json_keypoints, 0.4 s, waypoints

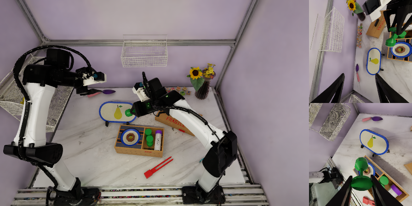R 321 20 278, 27 67 -69, 59 -68 -43, 39. L 385 177 398, 51 -54 -67, -81 -5 -58, 64. Camera -125 -61 881, 63 -2 -77, -2 -100 0
{"right": {"points": [288.6, -60.6, 361.0, 303.7, 40.0, 290.8, 338.4, -0.6, 265.1]}, "left": {"points": [324.1, 242.2, 478.1, 351.0, 174.8, 373.7, 419.4, 178.9, 422.6]}}

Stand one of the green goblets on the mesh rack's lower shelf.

{"right": {"points": [368.3, -45.9, 391.3, 358.5, 74.5, 371.1, 404.6, 66.0, 357.1]}, "left": {"points": [324.1, 242.3, 478.2, 350.5, 174.9, 373.5, 419.7, 179.0, 422.9]}}
